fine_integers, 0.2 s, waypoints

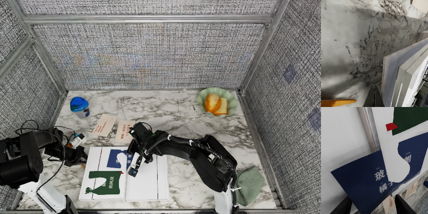R 266 70 62, 15 48 -87, 25 83 50, 64. L 250 295 30, 1 -64 -77, 3 -77 64, 0. Camera -124 -53 888, 64 0 -77, 0 -100 0
26622,6999,6169,4381,29310,7874,6361,25001,29522,3004,24502,392,22,0

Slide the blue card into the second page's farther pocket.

26699,7360,6206,4411,29307,7897,6382,25007,29510,3015,24493,394,27,0
